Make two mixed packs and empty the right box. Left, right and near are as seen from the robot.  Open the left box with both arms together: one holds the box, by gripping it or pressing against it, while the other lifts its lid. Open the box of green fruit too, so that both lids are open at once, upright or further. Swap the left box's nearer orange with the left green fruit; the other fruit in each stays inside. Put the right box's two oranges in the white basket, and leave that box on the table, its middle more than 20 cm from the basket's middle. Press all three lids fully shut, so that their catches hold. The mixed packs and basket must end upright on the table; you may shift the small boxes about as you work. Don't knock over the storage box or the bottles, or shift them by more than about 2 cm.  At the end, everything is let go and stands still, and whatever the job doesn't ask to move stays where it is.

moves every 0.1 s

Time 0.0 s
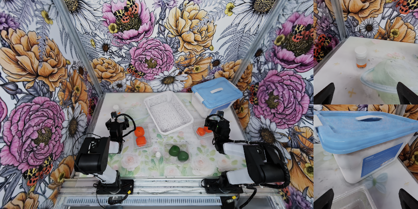C551 R601690378522526594597491479094 L431694380477525594597500524094

R487500493498496500500 L506496500497502501500
R473500485495492500500 L511493501495505501500
R466499480494490501500 L513488501494506501500
R462496480494489501500 L517486503493507502500
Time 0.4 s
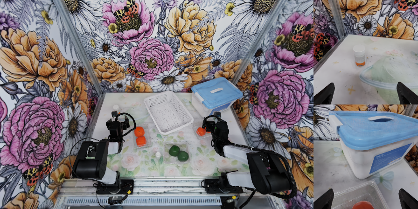C551 R593688375514528595599491488094 L433692379479529593598502521094

R463499482492490501500 L519491502491508502500
R465502483491491501500 L519498500489509502500
R466503482491492501500 L518500499488509502500
R466500482492492501500 L519500498488509502500
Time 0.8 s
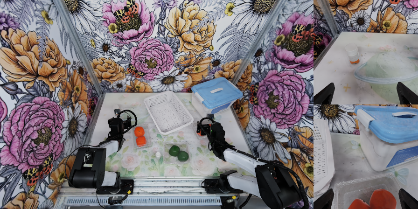C551 R579690368501536593599490503094 L438691379485538591599505514094

R467497483493493501500 L520497499490509502500
R467495484493493501500 L520496498490509502500
R466495484493493501500 L520496498490509503500
R467496484493493501500 L519495498490509502500
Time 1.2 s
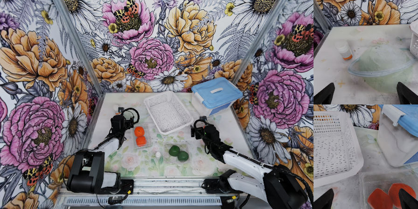C551 R566690362489544589598491516094 L444691379492548587600508505094

R467498483492494500500 L519497499490509502500
R467501483492494499500 L519500498489509502500
R467502484492494498500 L519502498489509502500
R467502484492494498500 L519502497488509502500
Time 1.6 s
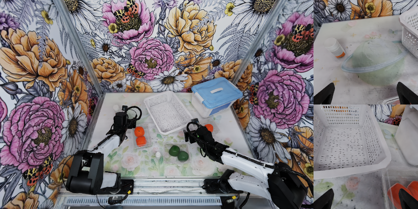C551 R554691356480552583595491528094 L449692378497557582599510496094

R466501483492494498500 L519503497488509502500
R467498484493494499500 L519504497488508502500
R466498484493494499500 L519505497488509502500
R466499484493494499500 L519504497488509502500
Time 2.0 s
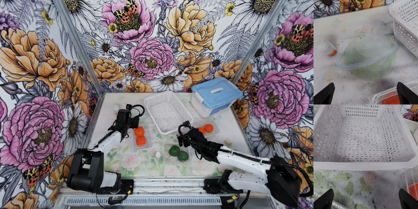C551 R542693350472559576591492540094 L454692377502565576599511487094

R466499484493494499500 L518502497489508502500
R465499484493494498500 L519502497489509502500
R464499484493494498500 L519503496489509502500
R464500484494493498500 L519503496489509502500
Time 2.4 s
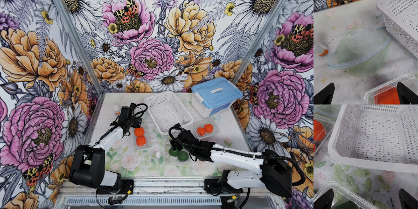C551 R529694344467565568587492549094 L459693377507573568597511479094

R463501483494493498500 L519503496489509501500
R462501482493492498500 L519503496489509501500
R462501482493492498500 L518503496489508501500
R461501481493492498500 L519504495489509502500
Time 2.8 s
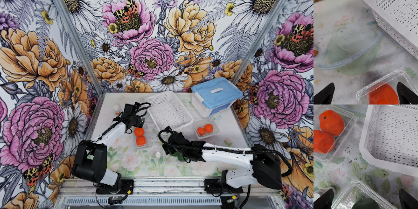C551 R517695338463570561581493558094 L464694377510579560595510470094

R461503480493492498500 L519504495489509502500
R462503480493492498500 L518504495489509501500
R463504480492491497500 L518505495489508501500
R462504480492491497500 L519505494488509501500
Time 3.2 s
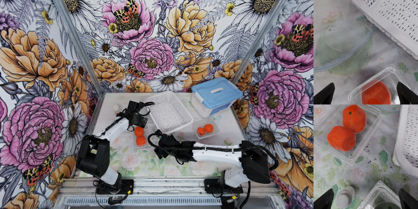C551 R505697332459575552574495567094 L469695376513585551592508462094

R463504480493491496500 L519505494489509501500
R463506479493491496500 L519505493488509501500
R464507479493491495500 L518505493488508501500
R467507480493491495500 L517505493489508501500
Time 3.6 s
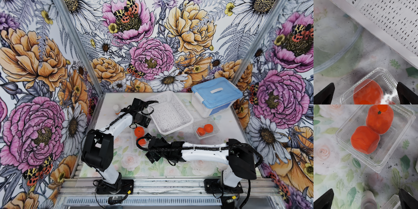C551 R492699326457580542567497574094 L475697376515590541589505455094

R477505485495494496500 L512504493491506501500
R482505486496494497500 L510504493492506501500
R485504488497495497500 L509503494493505501500
R483503489497495497500 L510502495494505500500
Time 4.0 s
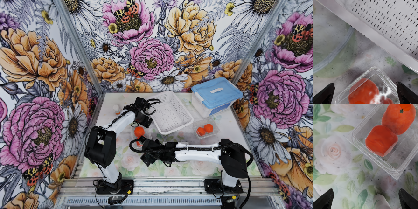C551 R486701323457582537563498578094 L477698375516592535587504451094

R484502490497495498500 L509502495495505500500
R487502491498496498500 L508501496495504500500
R490502492498496498500 L508500497496503500500
R490502493498496498500 L508500497496503500500
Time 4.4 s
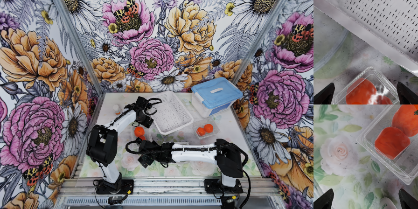C551 R482702320456584533560500580094 L479698374516593532586503448094

R490501494499497498500 L507501497496503500500
R490501494499497498500 L507501497496503500500
R491501494499497498500 L506501498496503499500
R494501495499498498500 L505500497497503499500
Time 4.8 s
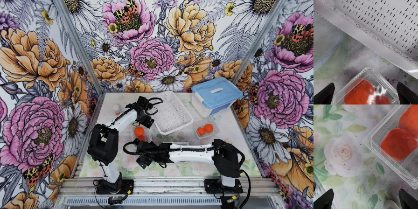C551 R480702319456584531559500581094 L480699374516594529585502447094

R496500497 L504499498497502499500
R498500498 L503499498
R497499498 L503499499
R497500498 L503500499
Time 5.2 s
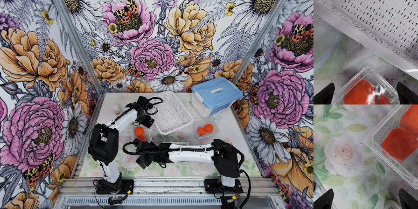C551 R480702319457585531558500581094 L480698374517594528584501446094

R497499498 L503500499
R498500499 L502500499
R499500499
hold
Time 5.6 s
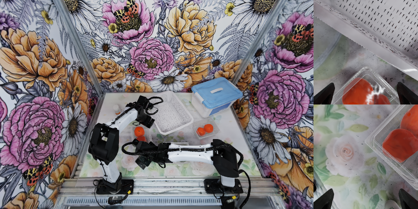C551 R479702319457585531558500582094 L481698373518595527584500446094

hold
hold
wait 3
R503498501500497498500 L500515499
R507496502499495496500 L500530497500501501500
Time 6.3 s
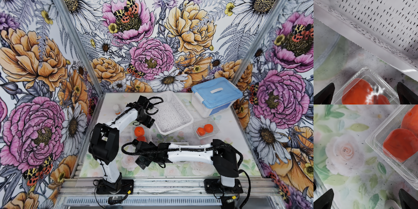C551 R479702318458586530556499583094 L481699374518595527584500446094

R510494502499494495500 L500540495
R513496502498492492500 L498533493500502500500
R518498505498491489500 L496518496504501499500
R520497507498490488500 L492505495505501498500
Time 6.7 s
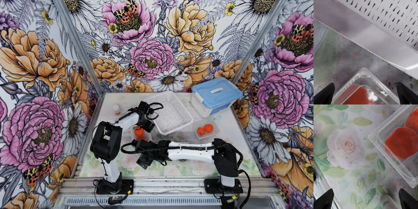C551 R481700318461589525549497587094 L481710371517595525583500444094

R523499506498490487500 L488499491505500499500
R525501504497489486500 L483495486504500499500
R525502504496489486500 L478494485503500499500
R525503504496488486500 L475495484
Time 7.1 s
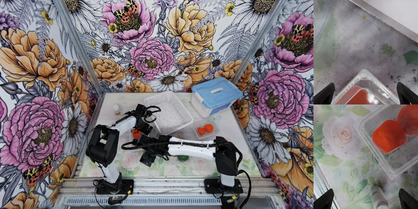C551 R486699319468592521540493591094 L478710367518595526582500443094

R526503504496488486500 L475496483501500500500
R526504503496488486500 L476497481
R526503502495488486500 L476498481501501500500
R526503502495488486500 L476499479
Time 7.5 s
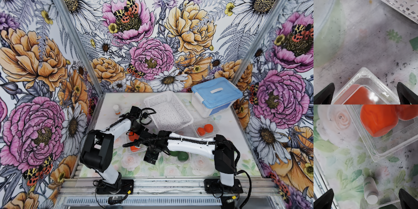C551 R491699321477596515529492596094 L471710363518595527582500443094

R527503502494488486500 L476499479501502500500
R527504502494488486500 L486498491
R528504502494489486500 L496498502
R527504501494489487500 L502483506
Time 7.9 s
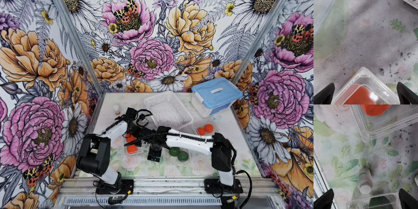C551 R496699323487599509515493599094 L466709360518595527581501442094

R526504500493490488500 L503469507
R522503499494492490500 L502465505
R522503500494491489500 L499470499495493498500
R524503500494491489500 L496477492489486498500
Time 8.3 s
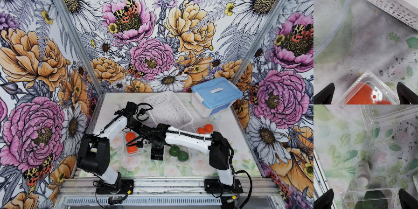C551 R500699323494600505505496600094 L467699364519594528582501443094

R520503500494493491500 L493481490485480497500
R518503499495496493500 L490487489483476496500
R513502498496498495500 L487495486481474496500
R510501497497499496500 L484499485481473496500
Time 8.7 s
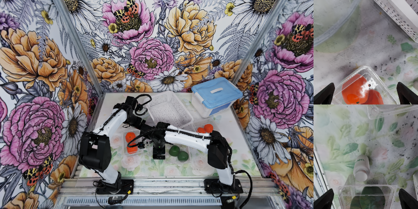C551 R503699324499600502500498600094 L466693364517597519591492461094

R509501498497500497500 L483500486481473496500
R508501498497501497500 L484501486482473496500
R507502499497501497500 L484502487482473496500
R505502500 L484503486483473496500
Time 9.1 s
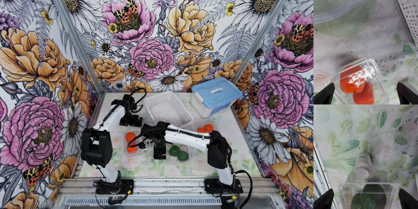C551 R504699323500600500500500600094 L462693363517598510597485482094

R503501500 L484504487483472497500
L484504487483472497500
L484504488483473497500
L484504488483473497500
